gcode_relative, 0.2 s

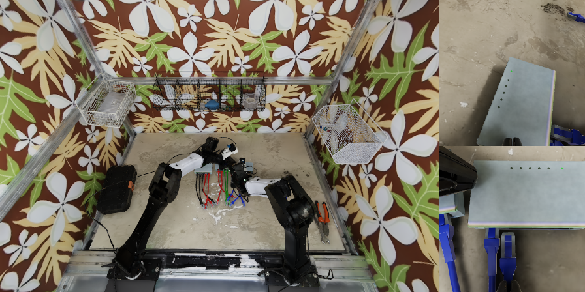R 415 -128 24, 64 -3 -77, -5 -100 0, 6. L 500 -97 45, 10 -86 -50, -97 -20 15, 0. Camera -97 -48 886, 65 4 -76, 4 -100 -2

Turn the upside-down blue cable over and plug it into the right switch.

T1 G91 G1 X0.1 Y-0.1 Z0.5 A0.0 B0.0 C0.0 S0.0
